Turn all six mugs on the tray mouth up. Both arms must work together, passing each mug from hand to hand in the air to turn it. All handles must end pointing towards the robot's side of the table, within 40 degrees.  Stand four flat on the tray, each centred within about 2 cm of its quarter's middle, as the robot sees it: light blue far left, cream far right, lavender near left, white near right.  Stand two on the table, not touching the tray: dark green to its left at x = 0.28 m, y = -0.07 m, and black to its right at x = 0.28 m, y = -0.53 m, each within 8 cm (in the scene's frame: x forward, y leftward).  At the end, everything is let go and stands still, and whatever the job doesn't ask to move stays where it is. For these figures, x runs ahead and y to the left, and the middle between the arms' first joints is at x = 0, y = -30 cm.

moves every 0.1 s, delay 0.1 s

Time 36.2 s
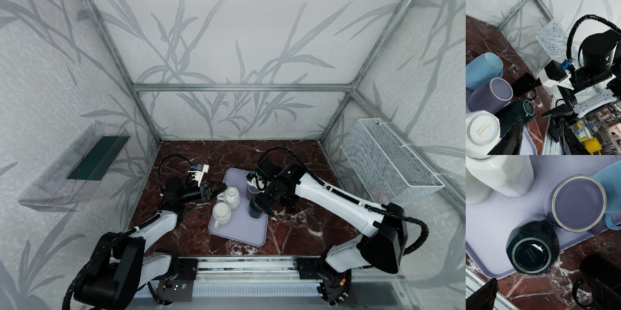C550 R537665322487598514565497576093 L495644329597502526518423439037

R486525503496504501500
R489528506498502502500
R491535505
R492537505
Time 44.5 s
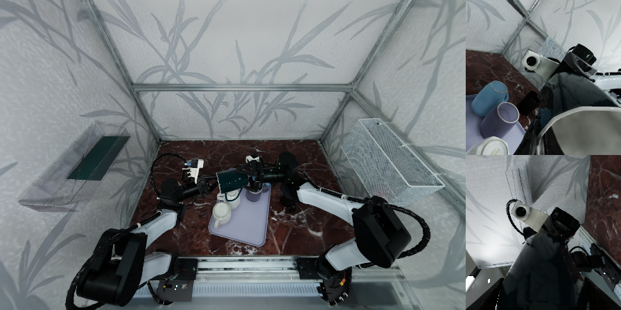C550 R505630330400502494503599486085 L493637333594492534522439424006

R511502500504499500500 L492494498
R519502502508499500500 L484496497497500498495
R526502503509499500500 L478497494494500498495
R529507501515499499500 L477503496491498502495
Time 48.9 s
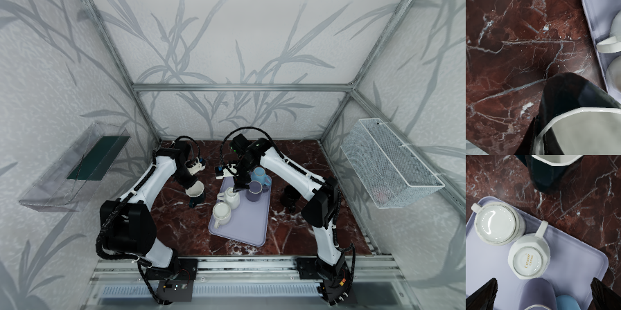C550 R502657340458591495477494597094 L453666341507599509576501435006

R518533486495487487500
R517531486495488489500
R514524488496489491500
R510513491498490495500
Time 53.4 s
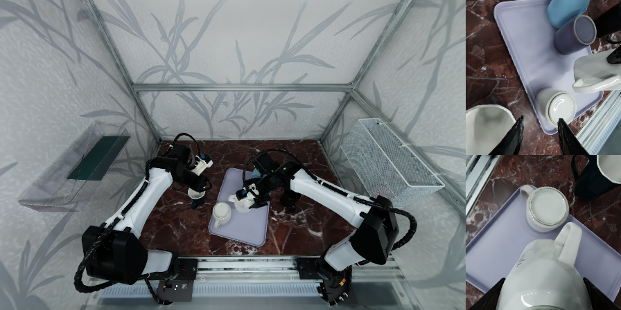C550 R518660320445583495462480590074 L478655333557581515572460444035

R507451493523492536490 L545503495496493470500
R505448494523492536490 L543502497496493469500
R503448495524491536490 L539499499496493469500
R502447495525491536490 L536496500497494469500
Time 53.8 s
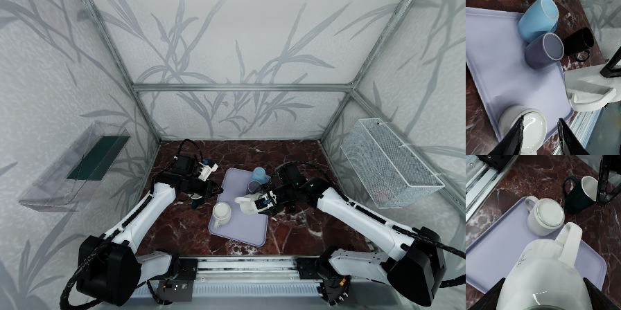C550 R526656315426567504468460586074 L490656329576563517562439450035

R499447496525490535490 L531491502497495469500
R498446496526489535490 L526487501497496469500
R495444499528488534490 L519481501496497469500
R494444499529488533490 L514477499495498469500
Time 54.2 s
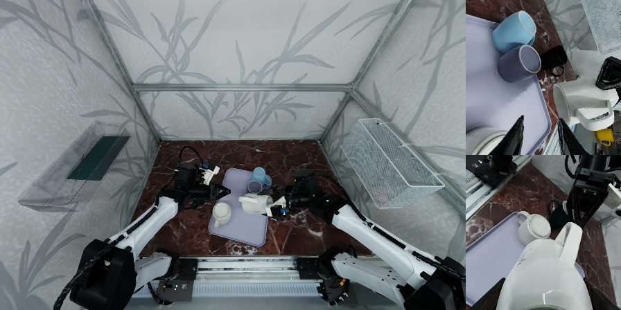C550 R530651312412546509477442578074 L498655328589540520545422456035

R491444500530487532490 L508472497493499470500
R489443501532486531490 L503469496492500471500
R485443503534485529490 L497468495490501472500
R483444504535485527490 L493470495489502474500
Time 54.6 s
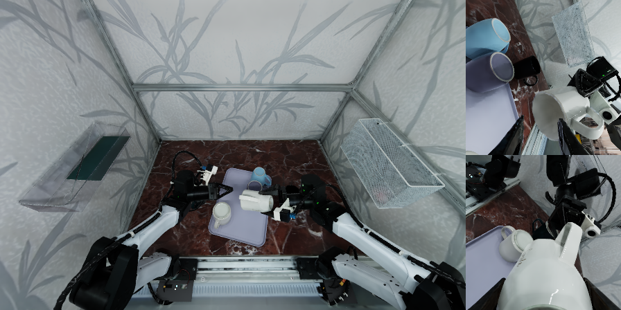C550 R528645312403523507487426566074 L501648327597515519521409464035

R484449504533487523490 L491478496489503479500
R487453501531490520490 L492485496492503484500
R489457498529491517490 L493489495494502488500
R492462497526493515490 L494494496495501491500
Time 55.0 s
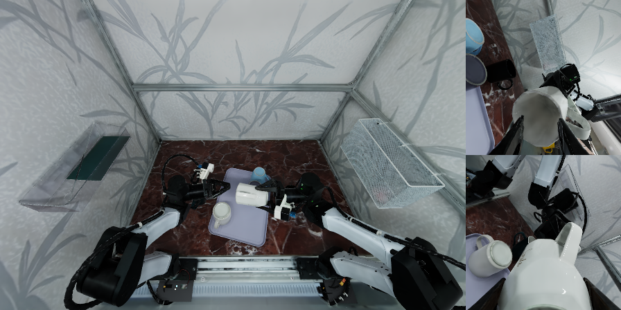C550 R524639314400507500494414550074 L500640326599497516502404472035

R493466499523494514490 L495500497496500494500
R493469500521496513490 L496506499496499497500
R492470501520496512490 L497510500496498498500
R495471501517498511490 L497512501496498499500
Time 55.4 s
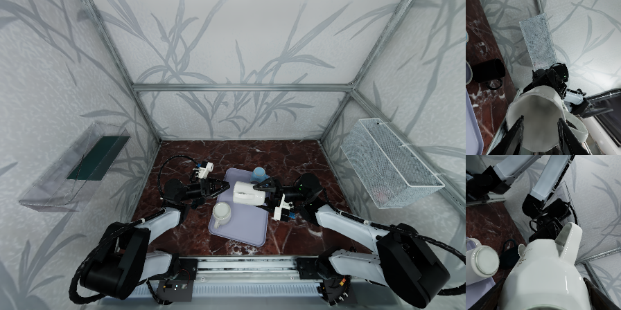C550 R521637314400500494497408540074 L499636325599491514496404472035

R497471501515500509490 L497513502495498500500
R499471502514501508490 L497511503496498500500
R499472502513502508490 L498505502
R500473503512502507490 L499503502
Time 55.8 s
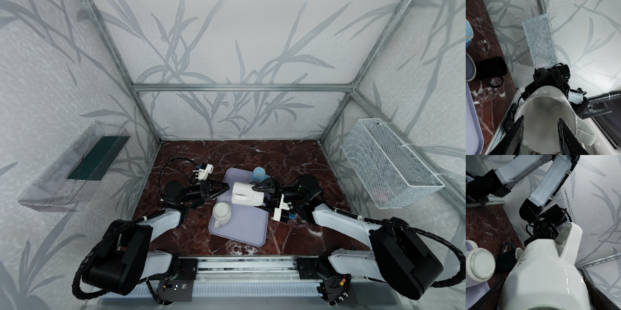C550 R520636313401497490499407536074 L498639325599492514496403475035

R500473503512502507490
R500476504510502506490
R500479503509502506490
R500485502506502504490
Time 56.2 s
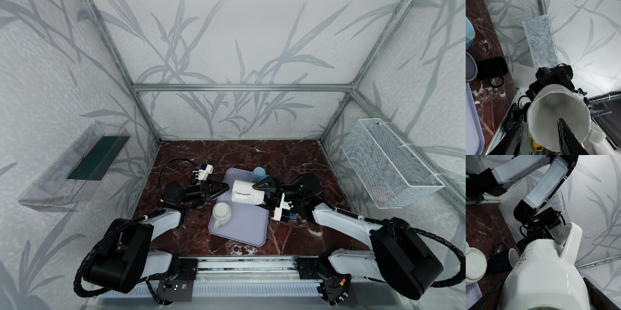C550 R520633313401495490501405531074 L498639325599492515495403475035

R501492502503502502490
R500496502
R500499502
R500501502
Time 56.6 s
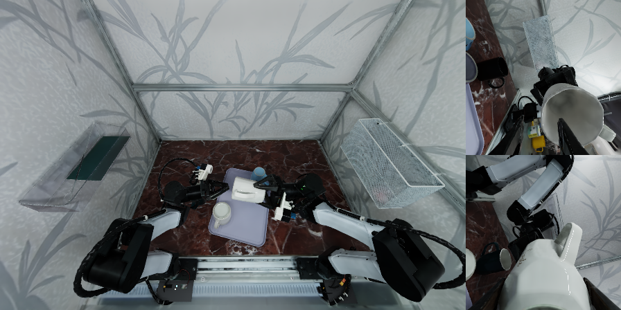C550 R520629313401492490505403525074 L498639325598491515495403475035

R500502502
R500502501
hold
hold
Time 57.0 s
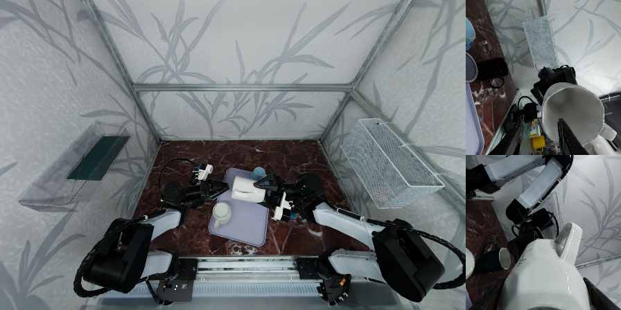C550 R520629314401492491505403525074 L498639325598492515495403475035

hold
hold
hold
hold
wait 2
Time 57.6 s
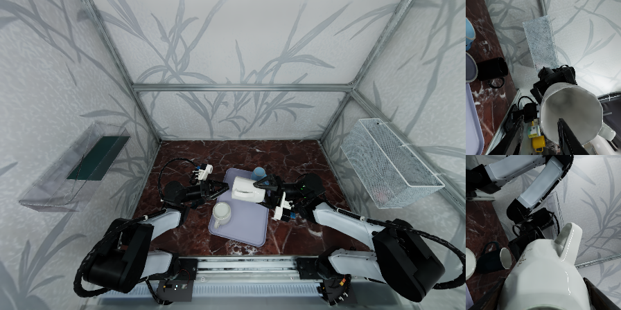C550 R520629314401493491505404526074 L498639325598492515495403475035

hold
L506500500
L511500500
L522499498
L530498496
L532497496
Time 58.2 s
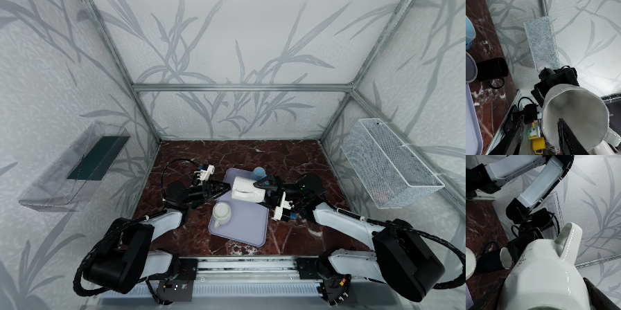C550 R520630314401493491505404526074 L502640325598492515496403477035

L528495498
L520495501502498500500
L515495502
L509495503502498500464
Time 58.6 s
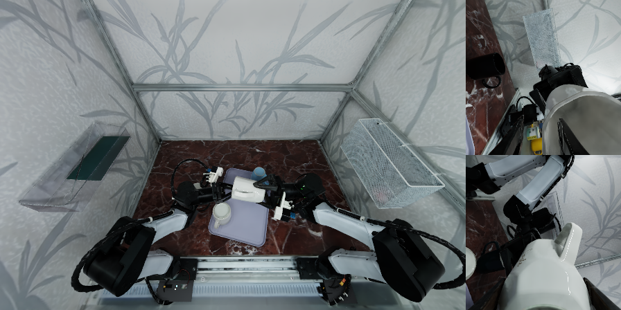C550 R520630314401493491505404526074 L509640323599493515496403477035

L506495502502499499464
L505496501502500499486
R499498499 L504498500501500500493
R499498499 L504498500501500500493
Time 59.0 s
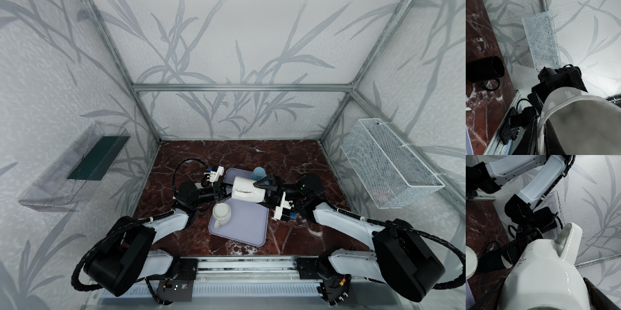C550 R520630314401493491504404527074 L510639323598492516496403476008

R499498499 L504498500501500500493
R500498499501499501521 L503498500
R501498498501499501521 L502498501
R506498497501500501519 L499498502
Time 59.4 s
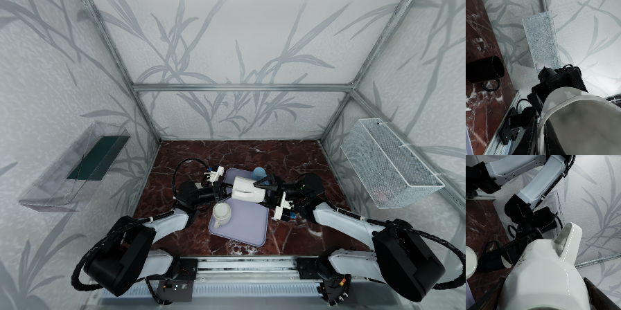C550 R520630314401493491505403525084 L511640323598492516496403476008

R511502497 L493496503
R519503494 L485497504
R527504491497499499500 L478499504
R530510494494501496500 L477502503503500502494
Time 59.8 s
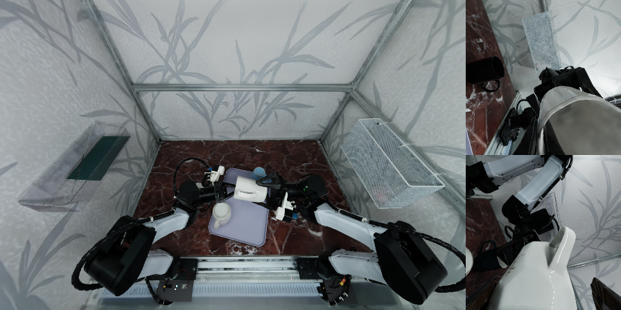C550 R523628313401491492507403523094 L510639324598492516496403475007

R528516498490502493500 L480506499505501505494
R521534505481504488500 L490508491510503508494
R517552513470507484500 L495506486516504510494
R514564521465509482500 L498504484521504512494
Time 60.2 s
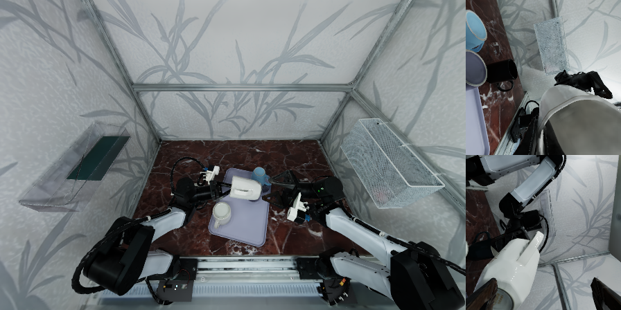C550 R531623313401490497509402516094 L506644327598499519503403477007

R514567525463511481500 L501505484523504514494
R512563529464511479500 L504507486523504517494
R511559531466511478500 L507506486523504519494
R511558531466510476500 L508503488523505520494
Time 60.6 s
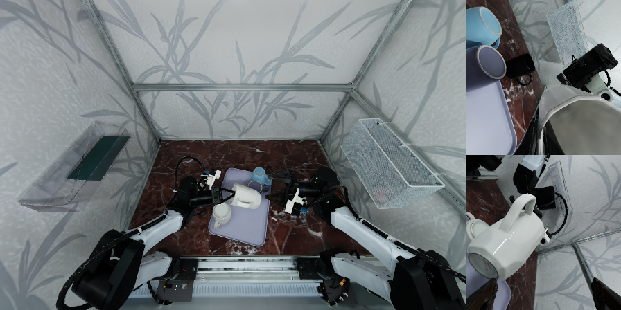C550 R535633323401506511499407537094 L506652323597515518521410462007

R512560527465510475500 L508502488522506520494
R513558524465509475500 L507502489520507521494
R514554521465508475500 L507501489518507521494
R515551519465507475500 L506498490517507520494
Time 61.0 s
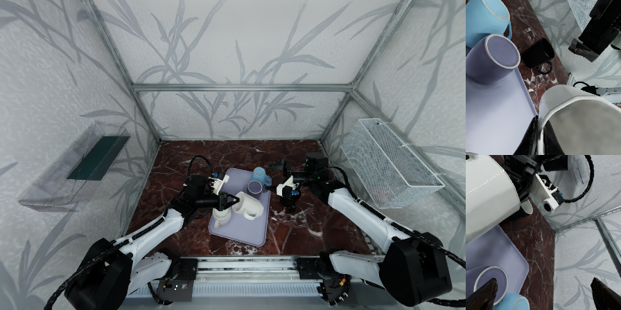C550 R536640337406528521487417554094 L509659319591538517541426447007

R515548518466507475500 L505495491516508519494
R515546514465507475500 L504493493516508519494
R516545511465507475500 L504492495515508518494
R515545508465507476500 L505492496513509519494
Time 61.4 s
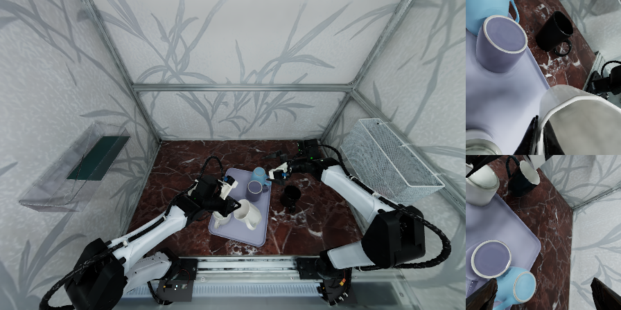C550 R538644351417551523477431569094 L510663315579559516554446435007

R515545505464507476500 L504495497511508519494
R514545501464507476500 L503495499510508519494
R512545497463507476500 L502494499510508518494
R512546491463508476500 L502494501509508518494
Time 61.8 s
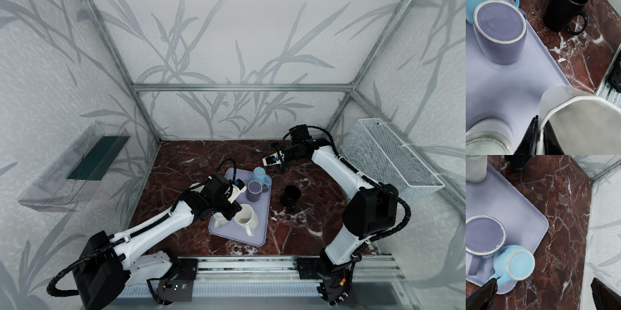C550 R541648363430568522472446579094 L511665313565575516557466426007

R512546487462509476500 L502493502509507517494
R512542478466507481500 L502491503507505511494
R513541474468508483500 L501490503506504509494
R513540471469508484500 L501490503505504507494
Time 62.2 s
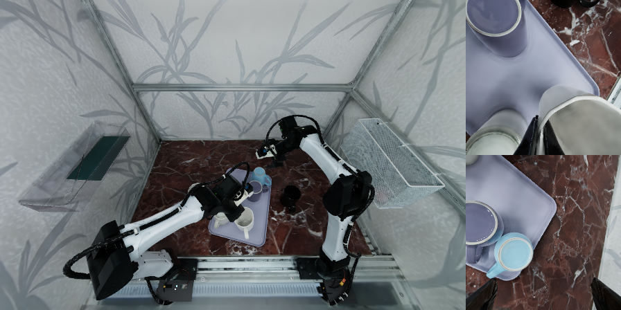C550 R541653371447583515471465589094 L510668312545588517555488418007

R511538475471507485500 L504489503505504506494
R508536476473505487500 L505489503503503503494
R509536473474505489500 L505488503502501501494
R509534471475504490500 L505488503502501500494
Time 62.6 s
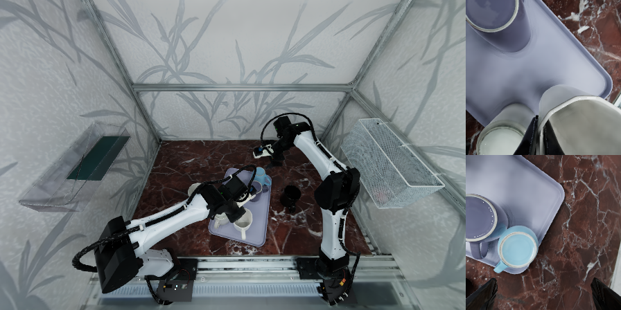C550 R542657372457590511475477594094 L509668313534592519552498414007

R508532472477504491500 L506488502502501500494
R506532474477503491500 L506489502502501499494
R506532474478503492500 L506489502501500498494
R506530473479502494500 L506489502501499496494
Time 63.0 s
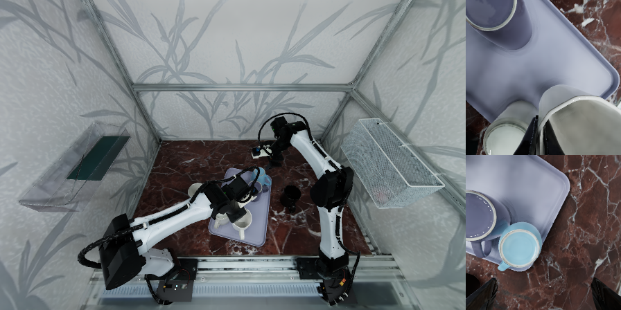C550 R542660373463593508477482596094 L509668313529594520549504413007

R507527471479501495500 L507488502500499495494
R507524472480501496500 L508488502500499494494
R506524472481500497500 L508488502500499494494
R506525472481500497500 L508489502499499494494
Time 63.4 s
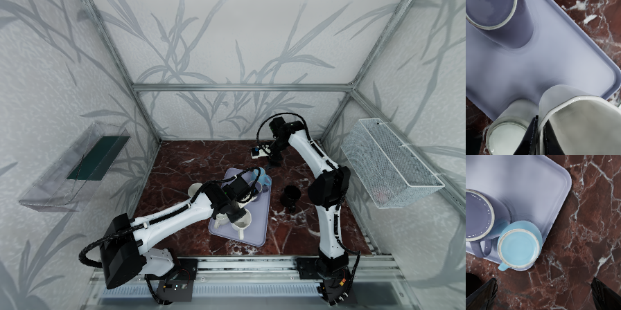C550 R543661372465594507478485596094 L509668313528594521549505413007

R505523473482500498500 L506492501499499495494
R505517476485500498500 L505494500499499496494
R504509480488500499500 L503496500499499497494
R503501486493500500500 L502497501500499497494
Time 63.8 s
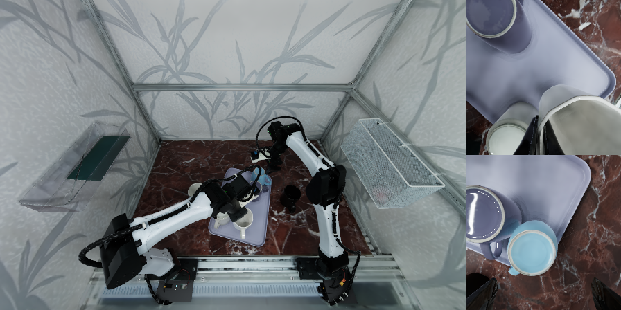C550 R543667368468595497478496597094 L510666313530593520548503412007

R502498491496500501500 L502497501
R501498495 L502497501
R500498498 L501497501
R500497500 L500498501
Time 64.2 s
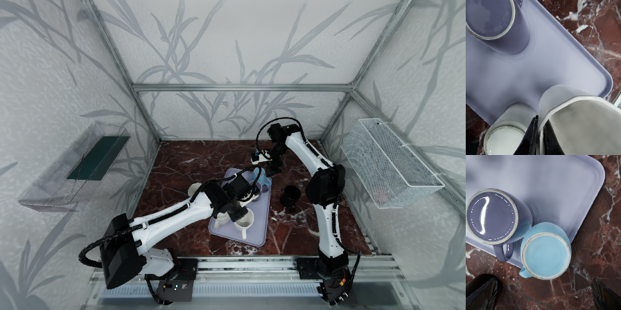C550 R543667365467594491478502598094 L511666313532593520549502413007

R500497501
R500497501
R500497501
R500496502 L498502500
